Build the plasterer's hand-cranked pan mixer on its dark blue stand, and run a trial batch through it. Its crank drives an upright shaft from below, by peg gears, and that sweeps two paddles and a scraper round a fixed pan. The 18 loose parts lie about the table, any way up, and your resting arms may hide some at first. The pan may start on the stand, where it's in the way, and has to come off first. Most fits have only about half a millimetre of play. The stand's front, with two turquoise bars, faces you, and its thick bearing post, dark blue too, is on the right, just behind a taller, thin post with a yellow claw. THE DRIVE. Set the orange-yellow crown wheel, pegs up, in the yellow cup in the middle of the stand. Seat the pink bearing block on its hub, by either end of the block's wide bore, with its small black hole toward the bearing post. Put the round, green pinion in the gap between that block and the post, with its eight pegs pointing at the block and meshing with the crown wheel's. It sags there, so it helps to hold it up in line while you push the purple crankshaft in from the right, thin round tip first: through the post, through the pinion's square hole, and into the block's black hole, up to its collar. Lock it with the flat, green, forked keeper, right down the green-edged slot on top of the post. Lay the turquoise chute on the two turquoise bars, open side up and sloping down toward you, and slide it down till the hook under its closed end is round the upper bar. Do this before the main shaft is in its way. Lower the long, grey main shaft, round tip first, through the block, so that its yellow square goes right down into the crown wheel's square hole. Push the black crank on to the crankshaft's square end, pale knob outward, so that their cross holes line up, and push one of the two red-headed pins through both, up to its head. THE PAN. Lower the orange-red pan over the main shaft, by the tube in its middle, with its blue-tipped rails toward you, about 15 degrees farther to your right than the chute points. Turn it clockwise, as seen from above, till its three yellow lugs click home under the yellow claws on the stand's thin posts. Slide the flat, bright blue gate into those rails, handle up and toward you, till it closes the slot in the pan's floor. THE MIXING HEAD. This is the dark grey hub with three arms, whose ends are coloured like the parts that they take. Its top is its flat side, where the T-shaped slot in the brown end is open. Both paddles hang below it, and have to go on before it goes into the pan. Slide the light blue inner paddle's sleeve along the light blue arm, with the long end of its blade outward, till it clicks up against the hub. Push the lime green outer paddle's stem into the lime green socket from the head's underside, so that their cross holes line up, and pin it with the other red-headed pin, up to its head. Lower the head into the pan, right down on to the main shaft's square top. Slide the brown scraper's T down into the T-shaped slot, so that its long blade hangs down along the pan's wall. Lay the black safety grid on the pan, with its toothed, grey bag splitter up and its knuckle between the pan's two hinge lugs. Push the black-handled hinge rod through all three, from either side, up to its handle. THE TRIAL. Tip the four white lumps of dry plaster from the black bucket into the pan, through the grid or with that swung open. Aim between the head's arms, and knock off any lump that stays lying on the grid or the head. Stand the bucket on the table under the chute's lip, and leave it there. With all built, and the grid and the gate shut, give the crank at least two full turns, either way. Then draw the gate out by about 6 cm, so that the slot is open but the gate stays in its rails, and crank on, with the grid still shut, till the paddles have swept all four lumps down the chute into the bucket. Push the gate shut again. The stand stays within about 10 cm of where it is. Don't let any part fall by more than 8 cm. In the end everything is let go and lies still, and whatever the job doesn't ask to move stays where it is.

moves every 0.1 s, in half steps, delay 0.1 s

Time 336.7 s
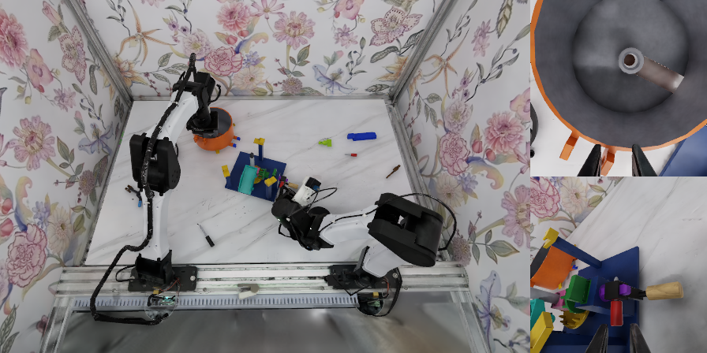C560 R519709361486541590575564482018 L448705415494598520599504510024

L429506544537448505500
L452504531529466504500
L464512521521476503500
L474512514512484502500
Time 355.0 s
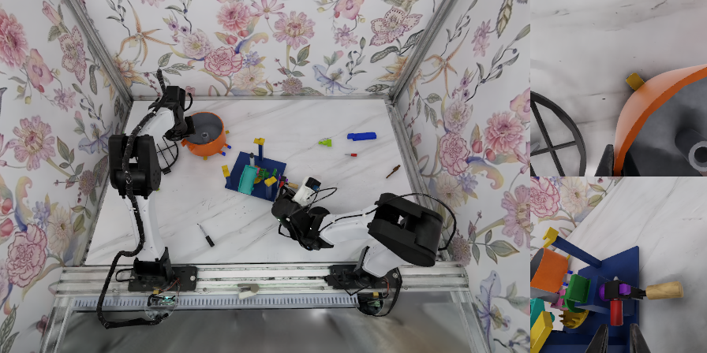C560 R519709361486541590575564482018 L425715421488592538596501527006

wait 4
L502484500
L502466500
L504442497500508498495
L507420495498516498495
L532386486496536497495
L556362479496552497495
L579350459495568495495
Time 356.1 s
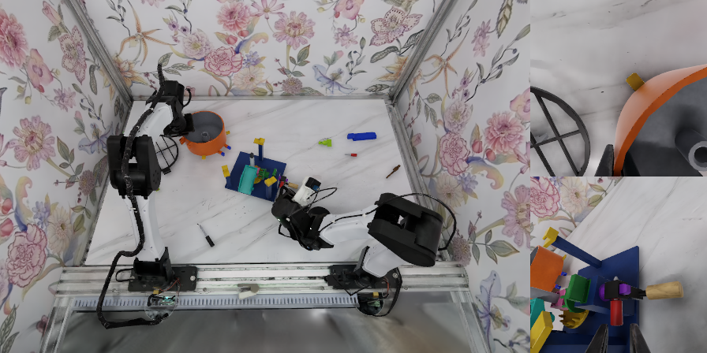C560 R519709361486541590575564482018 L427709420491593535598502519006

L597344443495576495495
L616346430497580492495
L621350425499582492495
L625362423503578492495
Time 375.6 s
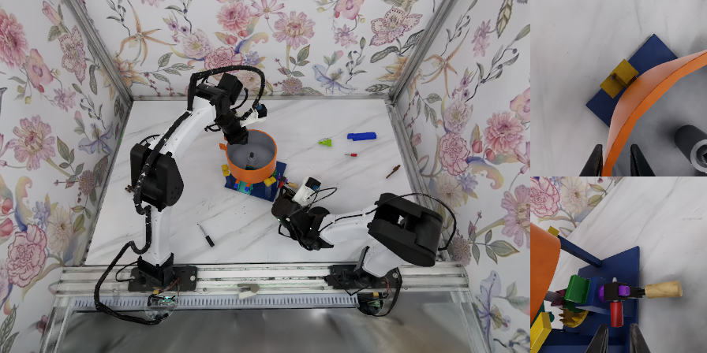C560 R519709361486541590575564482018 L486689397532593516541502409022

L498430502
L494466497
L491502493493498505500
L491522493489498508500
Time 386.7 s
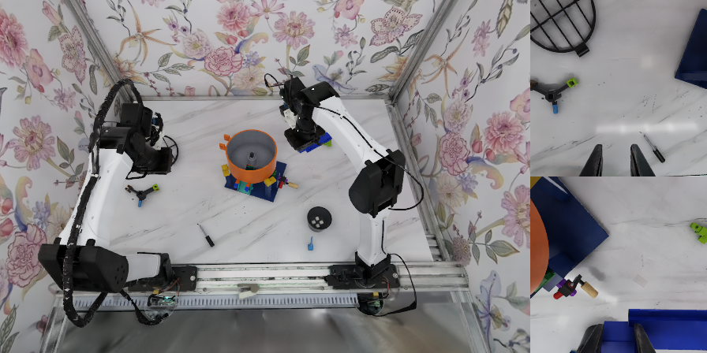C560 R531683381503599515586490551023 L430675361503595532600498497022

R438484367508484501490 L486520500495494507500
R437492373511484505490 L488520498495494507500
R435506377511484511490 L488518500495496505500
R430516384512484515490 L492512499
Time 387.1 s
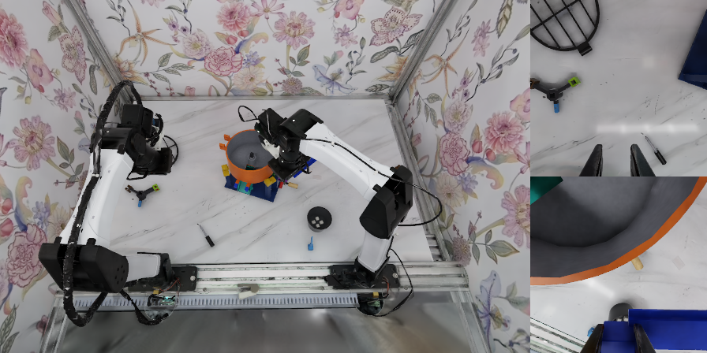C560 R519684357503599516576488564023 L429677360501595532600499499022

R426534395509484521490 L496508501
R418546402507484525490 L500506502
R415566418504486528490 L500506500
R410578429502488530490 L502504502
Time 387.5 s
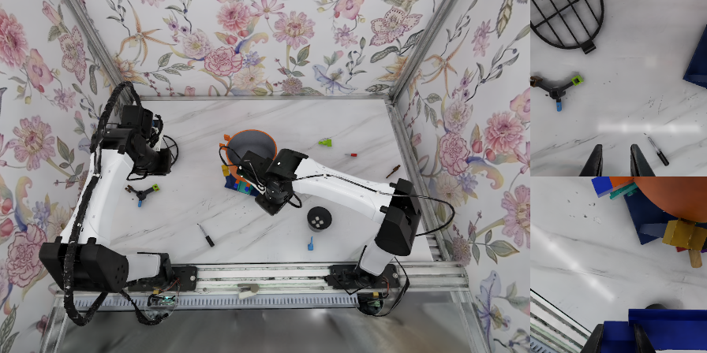C560 R510691339498599517567489573023 L428677360500595531600500500022

R415590453500492530490
R422596472500494530490
R434592493499498526490
R446584505501500522490
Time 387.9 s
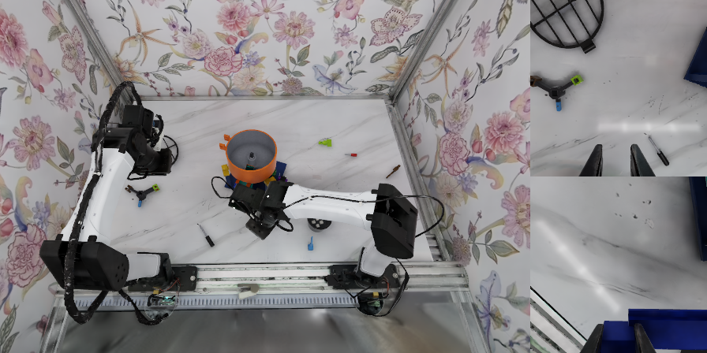C560 R501709328488598515560495580023 L428678361500595530600500500022

R457558510501502520490
R463540511502502518490
R473518510502502514490
R481506507499502510490
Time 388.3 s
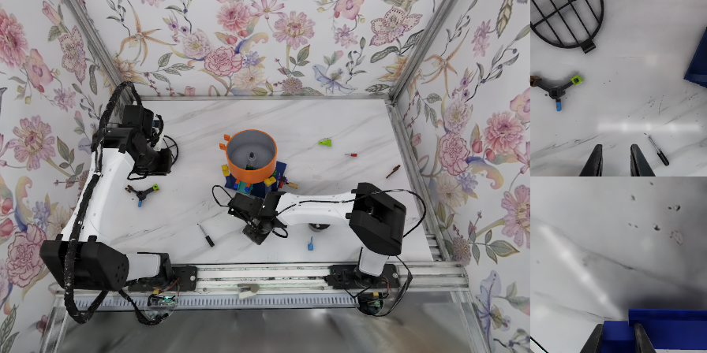C560 R497720328484597516560497580023 L428678361500595530600500500022

R486500504499502508490
R492500501499502506490
R494500499
R496500499
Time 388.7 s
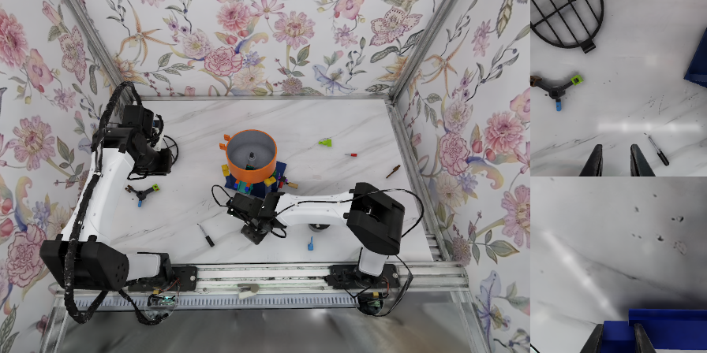C560 R495721329481597516560498580023 L428678361500595530600500500022

hold
hold
hold
hold
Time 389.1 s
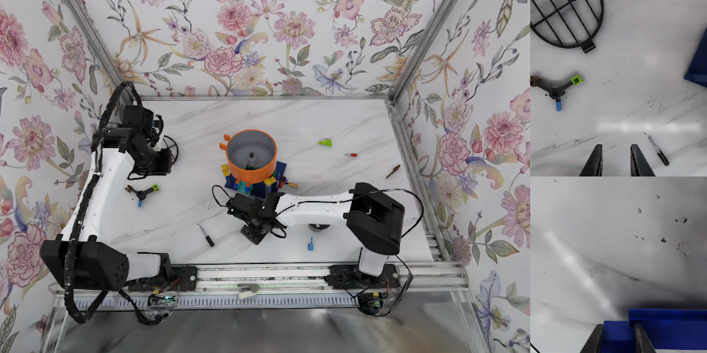C560 R495721329480597516560499580023 L428678361500595530600500500022

R500504498
R499508494
R499508496
R498510498
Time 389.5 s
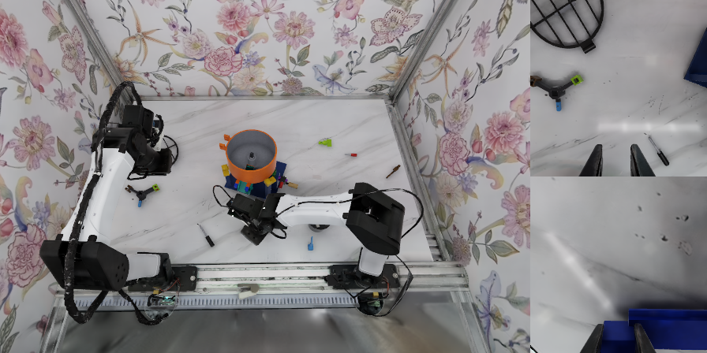C560 R495722328480597516561500579023 L428678361500595530600500500022

R498512498500500502490
R498518498
R500522498
R496520499
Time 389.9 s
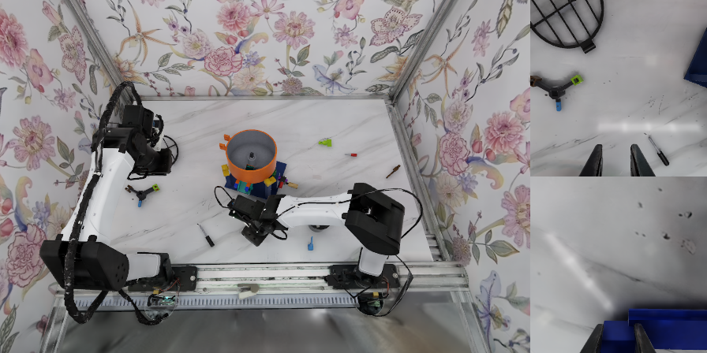C560 R495723328479597516561500579023 L428678361500595530600500500022

R496520501
R496514501
R500500500
hold
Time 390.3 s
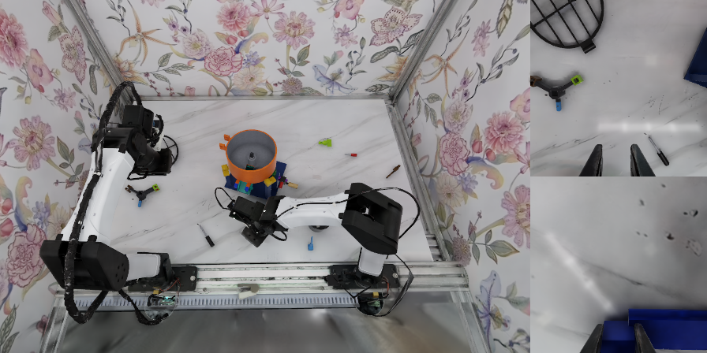C560 R495725328479596516561500579023 L428678361500595530600500500022

hold
hold
R500500500500500500514
R500500500500500500508
R500500500500500500506
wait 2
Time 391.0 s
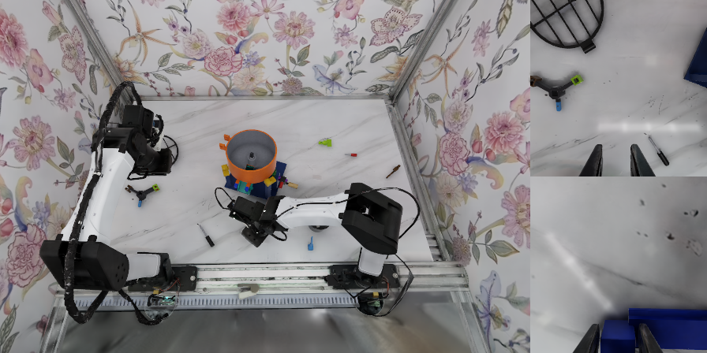C560 R495725328479596516561500579031 L428678361500595530600500500022

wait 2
R502488498
R505474495
R509460493
R511444490
R509436491
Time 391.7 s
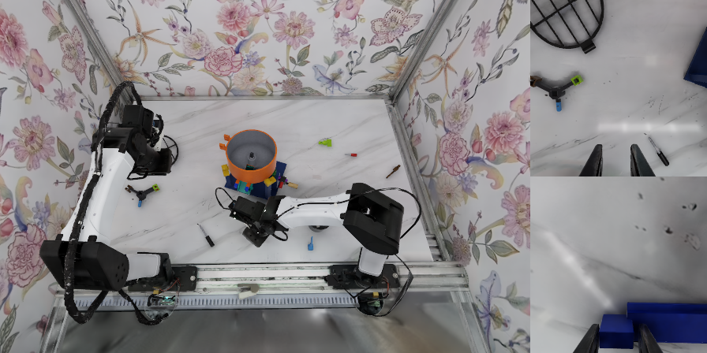C560 R497724328480597515561500579031 L428678361500595530600500500022

R505434491
R501450494
R499466496
R499476496
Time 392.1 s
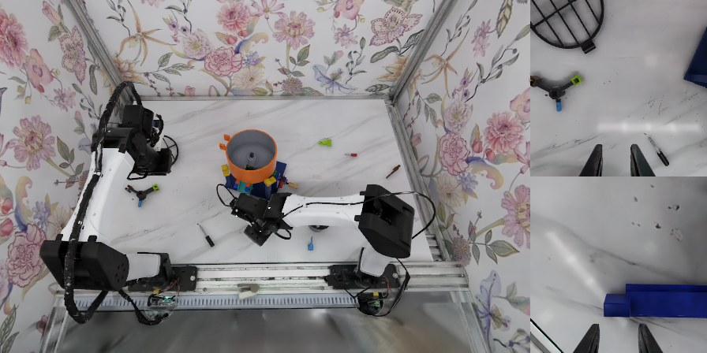C560 R498718327480597515561500579031 L428678361500595530600500500022

R496478499
R494478499
R492476499
R492478499
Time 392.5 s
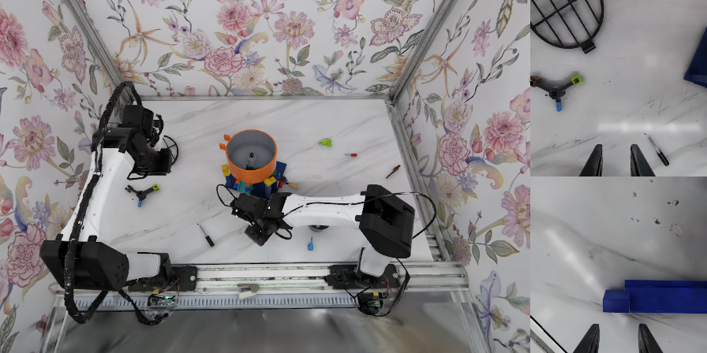C560 R498717326481597515561500579031 L428678361500595530600500500022

R496484501
R500492502
hold
hold
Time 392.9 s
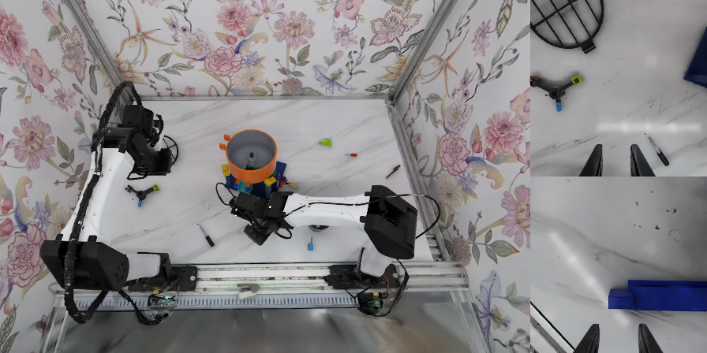C560 R497715326479596515561501579031 L428678361500595530600500500022

hold
hold
R499482506
R500460512500502500500
R510428529502508500500
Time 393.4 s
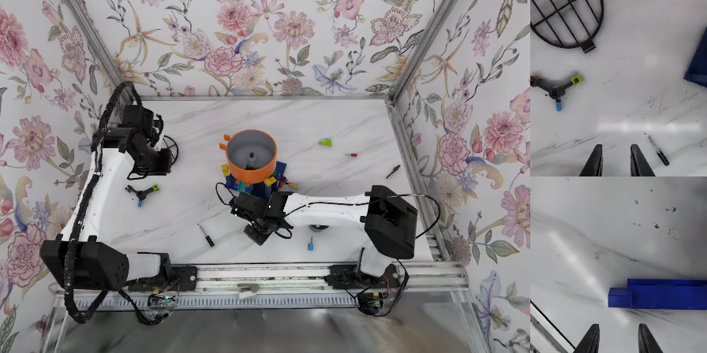C560 R497714326479597515561501579031 L428678361500595530600500500022

R525406539502512500500
R559400563500522498500 L516492496502504502500
R585404578499530496500 L531484494504508503500
R608420583497534492500 L572498493511518507500
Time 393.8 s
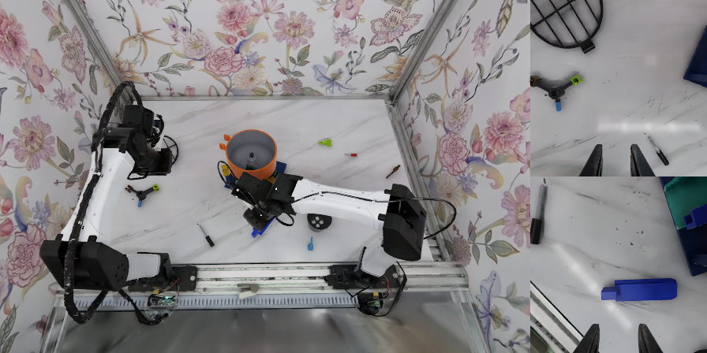C560 R499698334476595519568502574031 L429678361500595530600500499022

R617432579497534490500 L600514493515524510500
R627446572497536490500 L621538484524526511500
R632452567497536492500 L625554482529524508500
R639458558497538494500 L622562476535522503500
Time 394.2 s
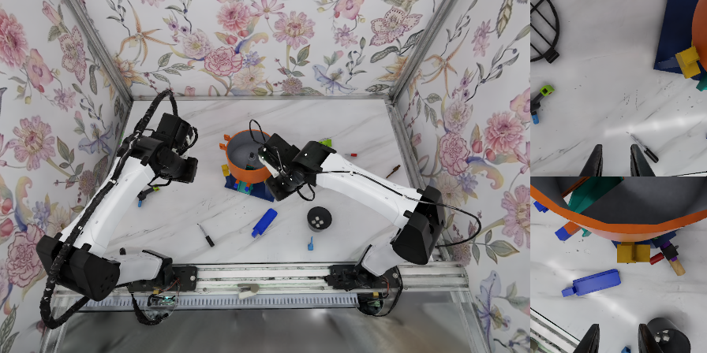C560 R516685349482595525583501555031 L448681357502594534598505479022

R640460554497538496500 L622558476538520497500
R643466542497538496500 L619558466541518489500
R644472535497540496500 L616556459542518482500
R636482520498538498500 L606560446541518474500
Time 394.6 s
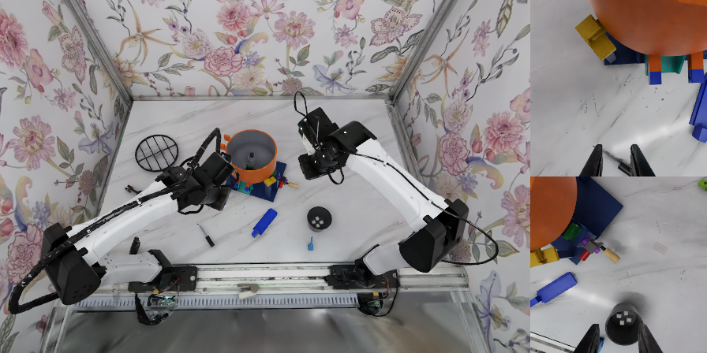C560 R540678360490595529595500531031 L469694347509590543591511459022

R629488511498536498500 L601558438538518469500
R607500502498530498500 L588558432535518463500
R592512496496524499500 L580554431531516460500
R562528494494514499500 L562548447527512460500
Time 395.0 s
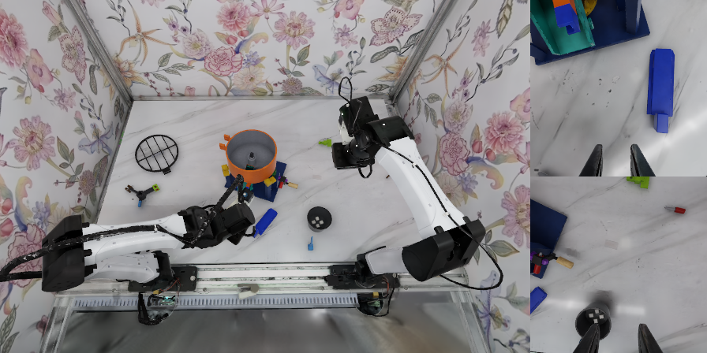C560 R561673363498594533600500508031 L483708331525583551582510443022

R541538493494508499500 L549540461521508461500
R518532496 L537528487516500468500
R506522501 L527520503513496474500
R501514506 L520504512512494480500
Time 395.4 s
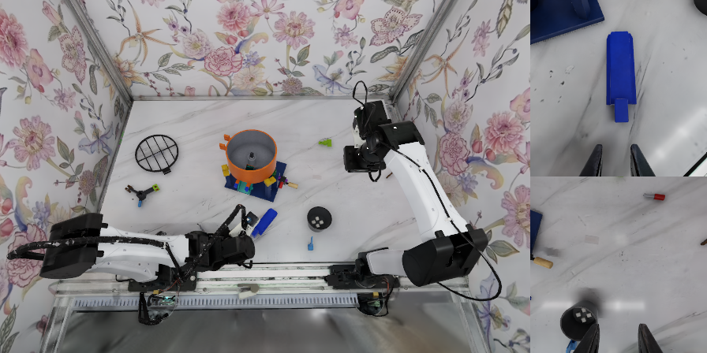C560 R568676361501595531600499501031 L489717323539576553577505437022

R499514506 L512498513510494485500
R499516504 L505496509507496489500
R499512504 L497500508507496493500
R499508504 L493504507505496495500
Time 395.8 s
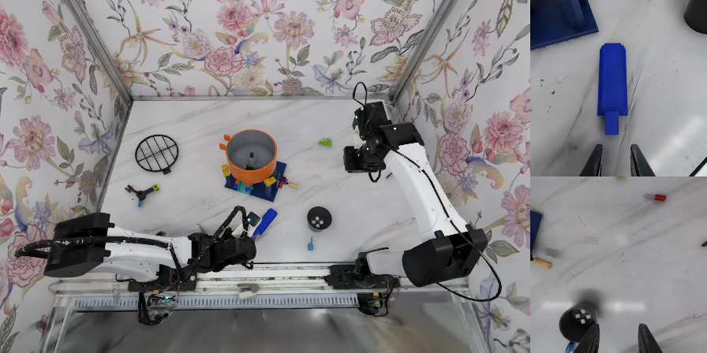C560 R568677361500595531600499502031 L492717324543572555578501437022

R499504504 L491504507506496497500
R500504502 L493502505504496497500
L499496504
hold
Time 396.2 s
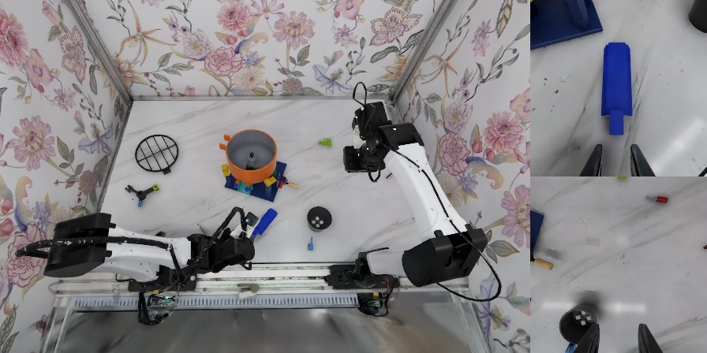C560 R568677362500595532600500502031 L491718324543571556579502438022

hold
hold
hold
hold
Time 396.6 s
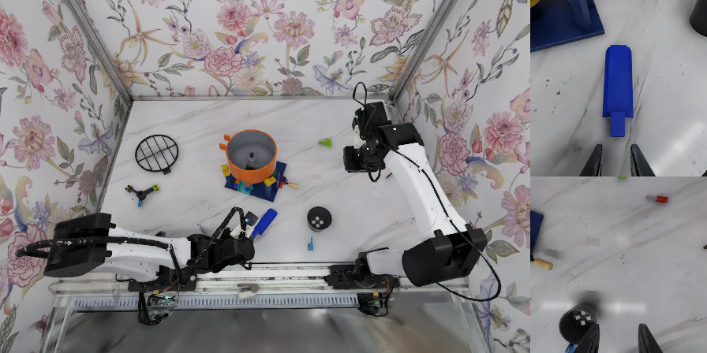C560 R568677362500595532600500502031 L491717325543570557579501439022

hold
hold
hold
hold
L507512505498502502516
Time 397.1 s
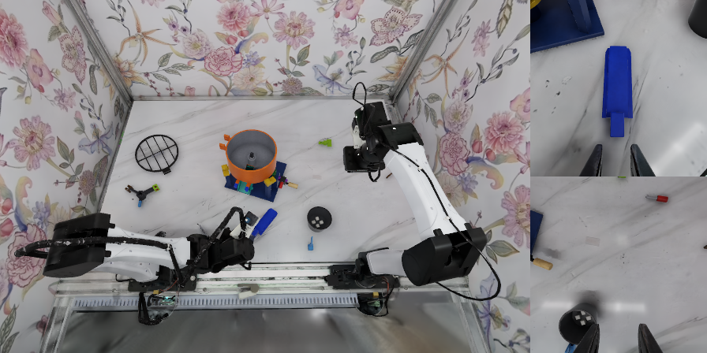C560 R568678362500595532600500502031 L491717325543570557579501439022

L514522514497502504516
L521532521497502504508
L527536525496504503500
L533528522498506498500
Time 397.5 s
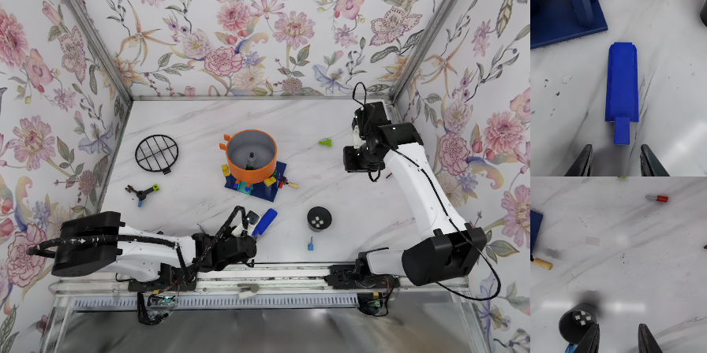C560 R568678362500595532600500502031 L492721327540572557580503440038

L537520519497508496500
L532510512497508494500
L525502505497508494500
L522496501499506494500
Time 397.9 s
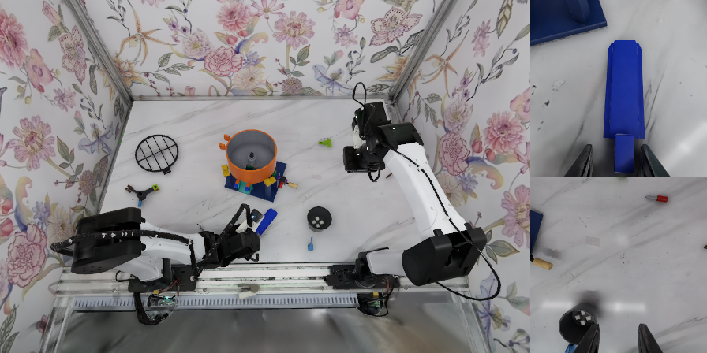C560 R568678362500595532600500502031 L494725330540572557580503440038

L518498500497506496500
L514500500
L512502500
L510502501
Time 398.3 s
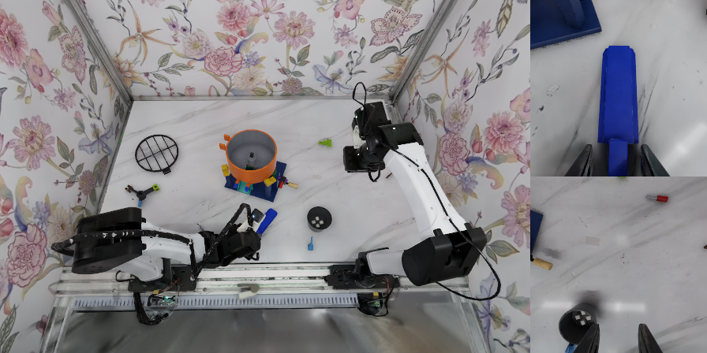C560 R568678362500595531600499502031 L495725330542572556579502439038

L508498501
L508496501
L508494501
L506494501
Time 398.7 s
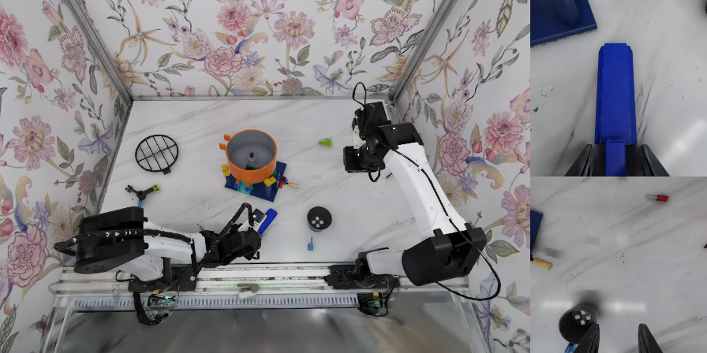C560 R568678362500595531600499502031 L496725330542572555578502437038

L502496502
hold
hold
L500500500500498500462
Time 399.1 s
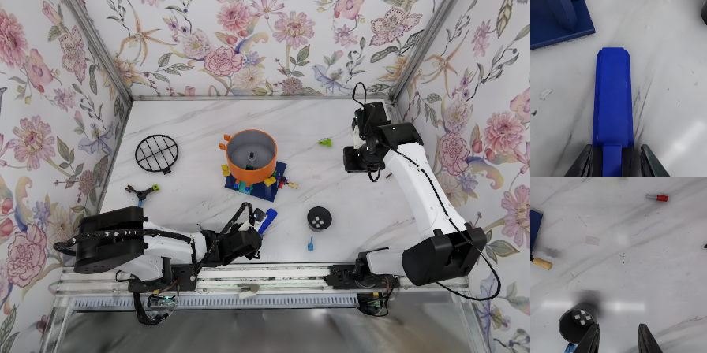C560 R568678362500595531600499502031 L496725330543572555578501437038

L500500500500498500462
L498500500500498500485
L498502500500500502488
L498502500500500502488
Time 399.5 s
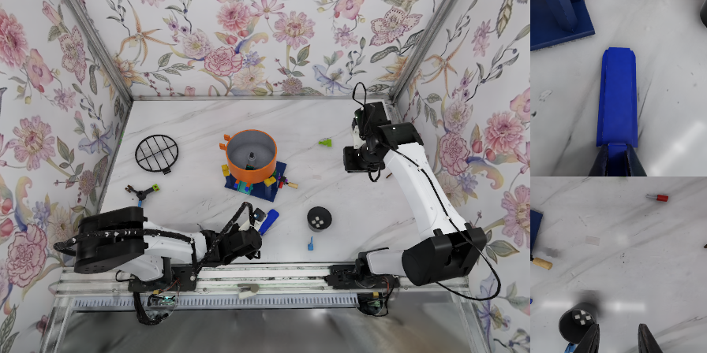C560 R568678362500595531600499502031 L497724330543572555578501437013

L498502500500500502488
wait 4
L498482500
L498466500
L491446495500496500490
L487434492498492498490
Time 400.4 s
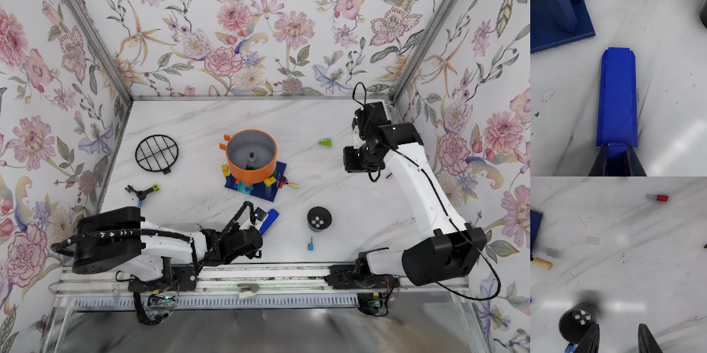C560 R568678362500595531600499502031 L497722330542572555578502437013

L461430477496480503490
L437432464493472507490
L404434460493462509490
L377434470497454510490
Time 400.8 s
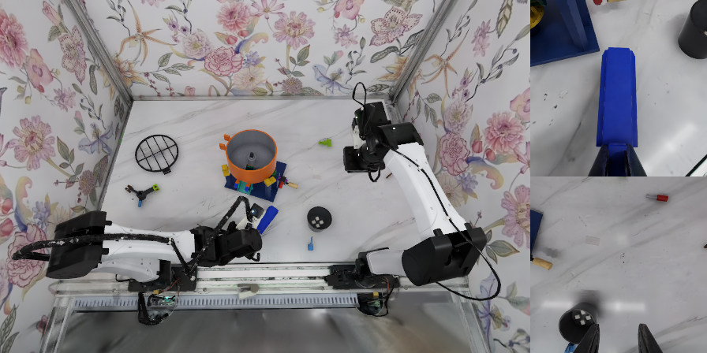C560 R568678362500595531600499502031 L495709325542572555582497442013

L368442493503452510490
L370448511508454511490
L401466533510464511490
L433476543509474509490
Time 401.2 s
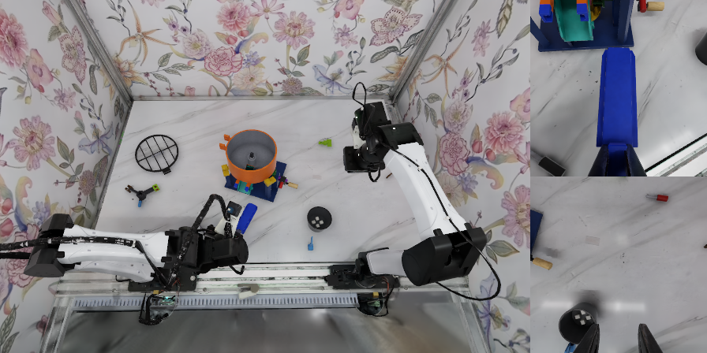C560 R568678362500595531600499502031 L481699322531573561591496458013

L464488545509484507490
L483492543507492505490
L495492527507500505490
L502492514506502501490
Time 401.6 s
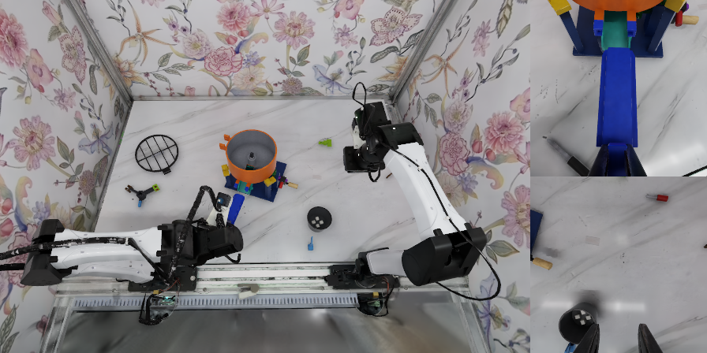C560 R568678362500595531600499502031 L475697328523573565595499468013

L504494503504504501490
L502496502
L503496504
L503496504
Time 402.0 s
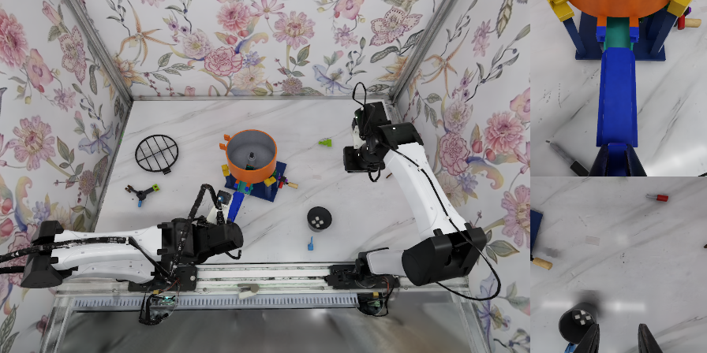C560 R568678362500595531600499502031 L475697330522572566595501467013

L502496502
L500496502
hold
hold
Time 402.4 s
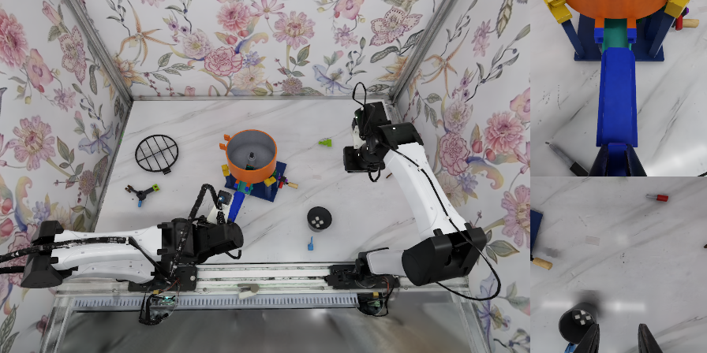C560 R568678362500595531600499502031 L475697330523572566594501466013

hold
L499496504
L497496506
L497496508502498498490
L497496510
